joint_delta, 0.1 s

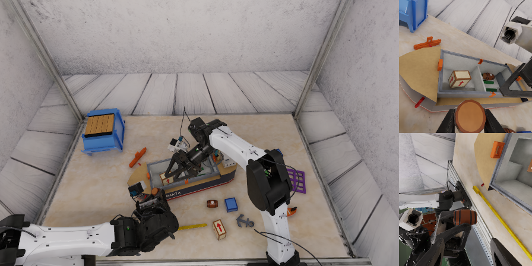R joints 33 119 102 -70 -61 5, 270 38 182, -44 76 -47, 23 -42 -88, 58. L joints -74 72 34 -13 -62 -73, 219 90 150, 94 -4 -35, 12 -90 42, 30. Camera -136 -49 865, 66 -1 -75, -2 -100 -1

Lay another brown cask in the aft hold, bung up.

R500510501491476481499 L496508494522493507489
